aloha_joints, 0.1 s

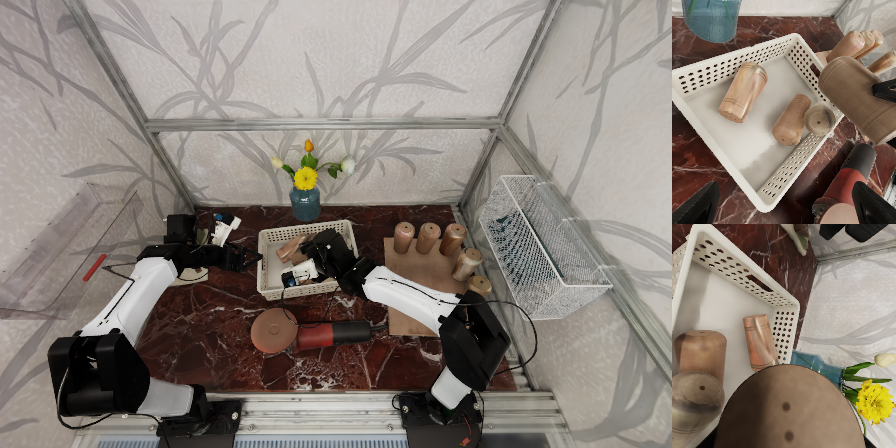R joints 43 95 69 -6 1 -81, 361 32 209, 63 57 -53, 49 24 84, 60. L joints 2 86 69 -39 44 11, 364 197 218, 41 -69 -59, -53 -71 46, 95. Camera -91 -45 878, 64 -1 -76, -4 -100 -1
[0.033, 1.507, 1.200, -0.675, 0.771, 0.199, 1.00, 0.759, 1.660, 1.203, -0.111, 0.019, -1.413, 0.64]

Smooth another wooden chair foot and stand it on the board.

[-0.032, 1.614, 1.406, -0.886, 0.766, 0.044, 1.00, 0.730, 1.544, 1.059, 0.127, -0.103, -1.536, 0.21]
